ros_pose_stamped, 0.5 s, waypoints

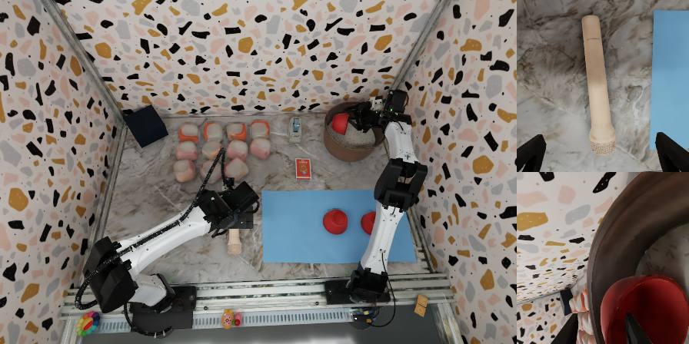R 618 -360 146, 65 56 -52, -32 -41 -85, 41. L 215 85 140, 30 -5 -95, -3 -100 5, 93. Camera -89 21 978, 49 -3 -87, -4 -100 1
right_pose: {position: {x: 0.6175, y: -0.3602, z: 0.1457}, orientation: {x: -0.809, y: 0.322, z: -0.225, w: 0.437}}
right_gripper: {position: 0.0411}
left_pose: {position: {x: 0.2155, y: 0.0849, z: 0.1396}, orientation: {x: 0.988, y: -0.011, z: 0.154, w: 0.025}}
left_gripper: {position: 0.0934}

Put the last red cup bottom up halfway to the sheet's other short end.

right_pose: {position: {x: 0.6178, y: -0.3597, z: 0.1426}, orientation: {x: -0.809, y: 0.323, z: -0.222, w: 0.437}}
right_gripper: {position: 0.0424}
left_pose: {position: {x: 0.2172, y: 0.0827, z: 0.1389}, orientation: {x: 0.987, y: -0.015, z: 0.158, w: 0.023}}
left_gripper: {position: 0.0940}
